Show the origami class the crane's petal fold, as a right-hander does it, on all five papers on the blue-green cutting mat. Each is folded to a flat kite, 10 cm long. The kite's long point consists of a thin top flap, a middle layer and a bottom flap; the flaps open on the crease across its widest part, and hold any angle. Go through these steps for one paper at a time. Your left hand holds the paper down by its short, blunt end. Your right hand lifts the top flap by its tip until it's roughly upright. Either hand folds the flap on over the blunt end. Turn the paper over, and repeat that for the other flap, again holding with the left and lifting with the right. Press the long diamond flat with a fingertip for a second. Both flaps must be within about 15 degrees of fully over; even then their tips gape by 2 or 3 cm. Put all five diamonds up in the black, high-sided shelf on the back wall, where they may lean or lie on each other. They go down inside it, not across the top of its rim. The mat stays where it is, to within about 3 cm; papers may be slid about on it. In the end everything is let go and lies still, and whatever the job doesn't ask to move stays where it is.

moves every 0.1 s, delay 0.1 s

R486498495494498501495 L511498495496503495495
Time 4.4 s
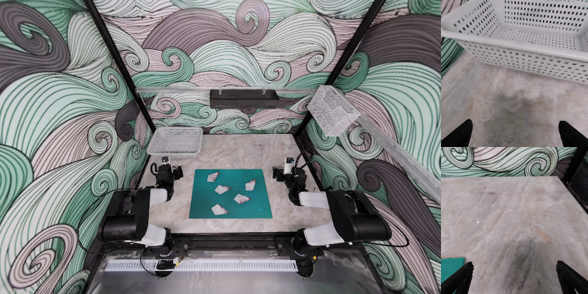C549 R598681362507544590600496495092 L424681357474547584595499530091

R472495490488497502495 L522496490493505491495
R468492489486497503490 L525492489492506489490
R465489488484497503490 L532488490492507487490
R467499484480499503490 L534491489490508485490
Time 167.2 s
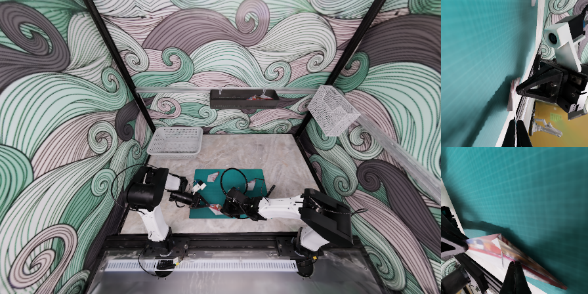C549 R505697302439579511577562484000 L483692308593534484533406496002

R498498501 L502497496497499497500
R498498502 L502497496497499498500
R498498502 L502497496497500498500
R511491499 L501493498497500498505
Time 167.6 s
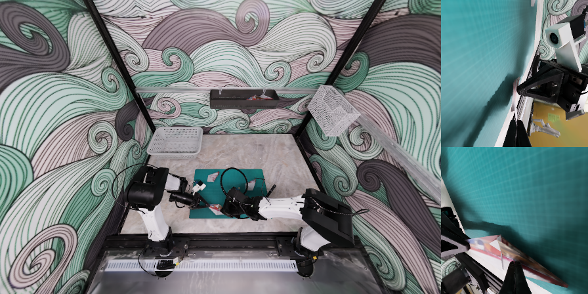C549 R505697302440579510577561483000 L483692307593532485532405498001

R524484496 L500490499
R531482494 L500488500
R537484491 L507486513505495501500
R537486488 L515482525510491503500
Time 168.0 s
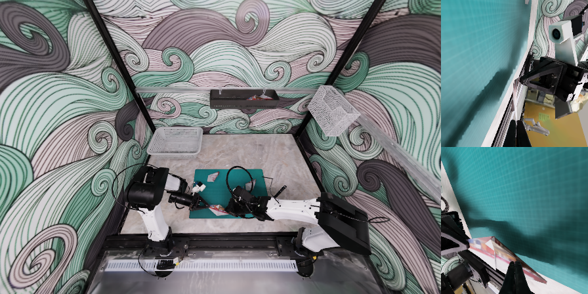C549 R512692302440579513577562483000 L484688306595527485528404505001

R539488487 L520479533513487503500
R531491500499494500500 L526485545513484503500
R523496514499490499500 L528491555512481503500
R518501525499486497500 L532493563514478504500
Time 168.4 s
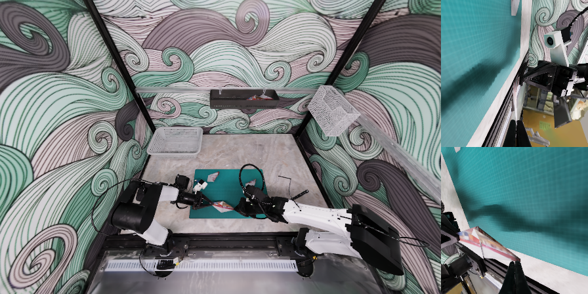C549 R524688303440579514577561482000 L490683307596527493527404504001

R508499516499486499500 L525492559515480504500
R504495515500483500500 L526491562517477503500
R506495517500482500500 L527490565518475502500
R509496525499482499500 L531489566519473501500
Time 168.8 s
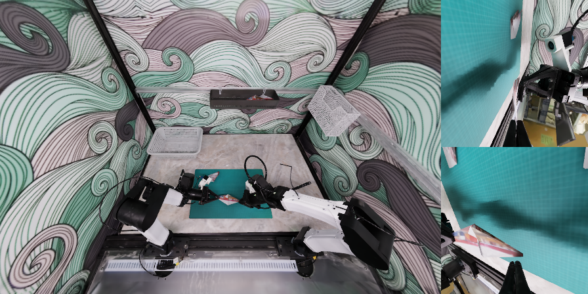C549 R530688312444582509581557488000 L498684316596529503529404504001

R506497518500485500500 L522486558518476500500
R506498514500484501500 L523481563520475499500
R508498515499483500500 L525478567521474498500
R510497524499483500500 L530479570522472498500
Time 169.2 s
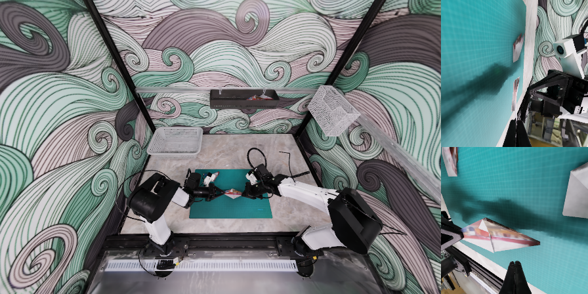C549 R535688321446584503584554497000 L505686324593532516532405504001

R506497519499486501500 L522479559519476497500
R507498517499484501500 L510477549517479496500
R510499519498483500500 L502476540515483496500
R511498525498483500500 L500477534514485496500
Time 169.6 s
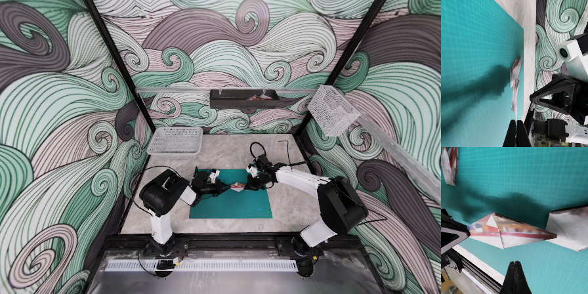C549 R539687331449586497586551507000 L513687331591532527533406501001

R515498529498483499500 L500478531513487497500
R514498524498483499500 L500479529513488497500
R513500521497483499500 L500479529513489497500
R509501509496487500500 L500480526512490497500
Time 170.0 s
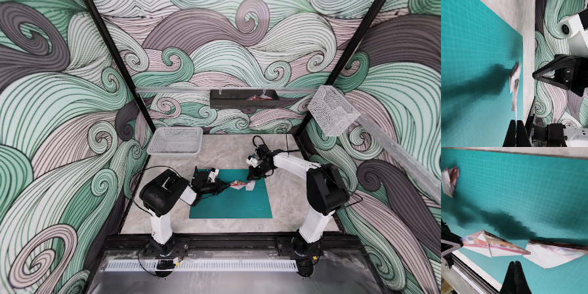C549 R545686345453588492586548519000 L513686334589532532533406500001

R507502506496488499500 L499483521510492497500
R506502504496490499500 L499488514507494498500
R506502509497491499500 L499493509505496499500
R507504508497493499500 L499496505503497499500
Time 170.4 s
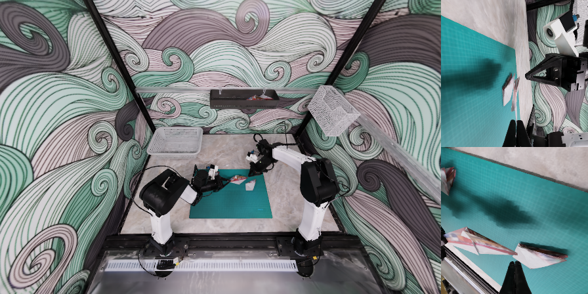C549 R548685350455588487584547528000 L513683339588527539531405495001

R506504505497494499500 L499498502
R504504503497495500500
R503503503497496500500 L500502498
R503504504497496500500 L500503498
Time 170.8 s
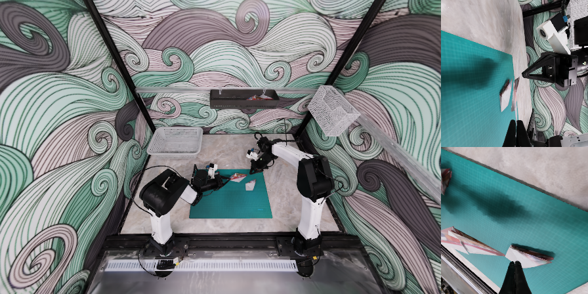C549 R550685354457589485583545532000 L513681340587525543531405493001

R503504505497496500500 L500503498
R502504503497497500500 L499503498
R500505500497498500500 L500503498
R499504497497499501500 L500503498
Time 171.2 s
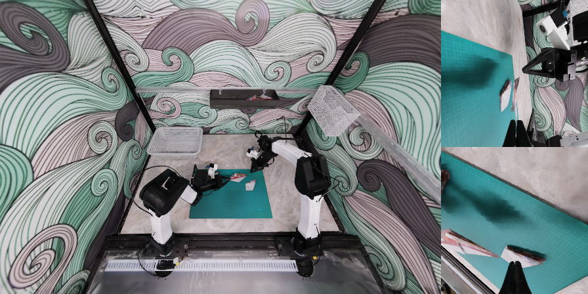C549 R552685356459590483583544535000 L513681340587525543531405493001

R498504497497499501500 L500503498
R498504498497500501500 L499503498
R498504498497500501500 L499502498
R498504499 L500502498
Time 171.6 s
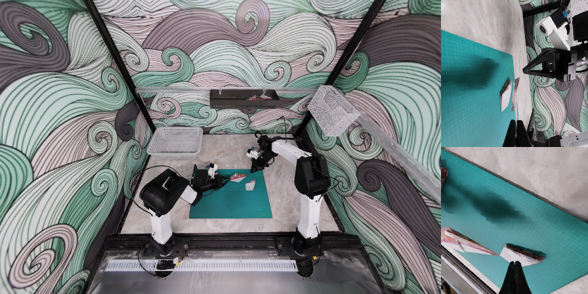C549 R552685356459590482583544535000 L513681340587525543531405493001

R498502499 L500502498
R497500500 L500502498
R497498500 L499502499
R497498500
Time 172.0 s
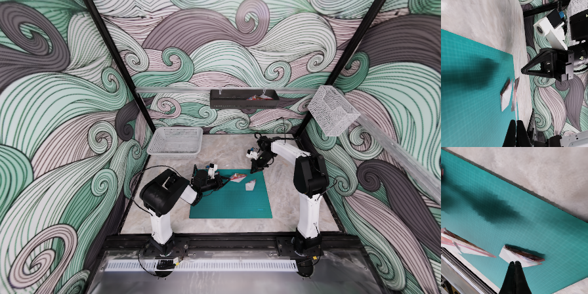C549 R552687356460590481583544534000 L513682340587525543531405493001

R498499499
hold
hold
hold
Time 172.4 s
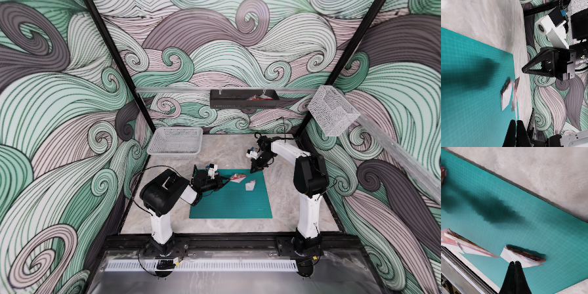C549 R551686356459589481582545534000 L513682340587525542531405493001

hold
hold
L500500500521506509500
L500500500543512518500
L501499500561517525500
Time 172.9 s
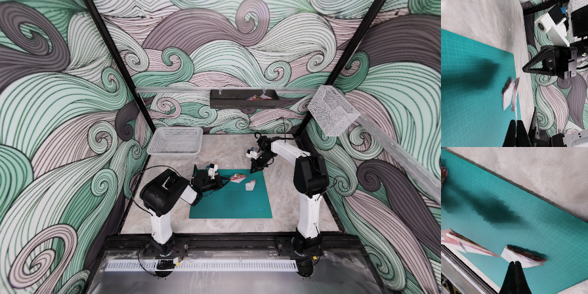C549 R551686356459589481582546534000 L513682340587526542534407486001

L501498500571519528500
L501497501576520530500
L500497501578521531500
L500497502579521531500
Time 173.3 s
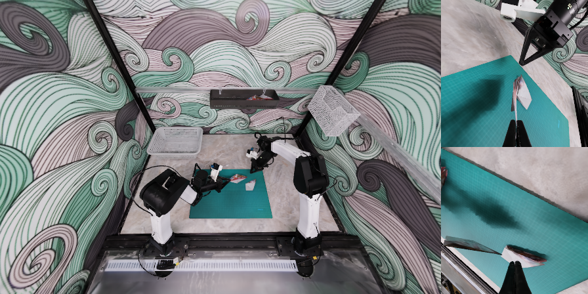C549 R551686356459589481582546534000 L512683341588524540547445431001

L500497502580521531500
L500497501580522531500
L500497501580522531500
L501497501580522531500
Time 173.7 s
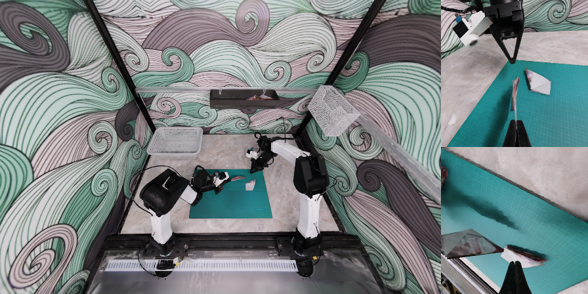C549 R551686356459589481582546534000 L511681343590523537533521408001

L501497500580522531500
L501497500580522531500
L501497501580522531500
L501497501559516523500
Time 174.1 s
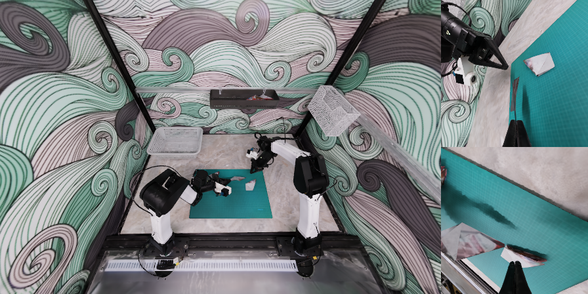C549 R551686355459589480582546534000 L512679344591525535498584445001

L501497501537510514500
L501497501520505507500
L501497501510502503500
L501497501506501501500
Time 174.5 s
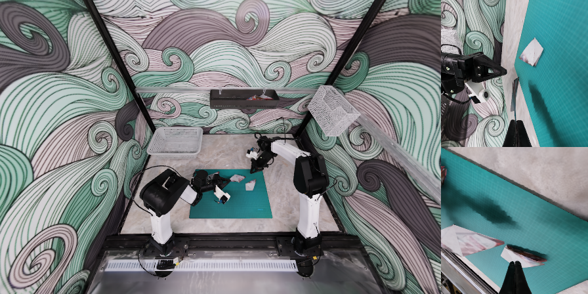C549 R551686355459589480582546534000 L512678343590526534480596480001

L500497501504500500500
L500497502
L500497501
hold
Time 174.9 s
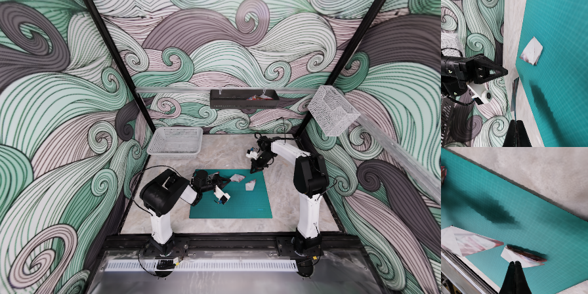C549 R551686355459589480582546534000 L512677343591526534478596485001

hold
hold
hold
hold
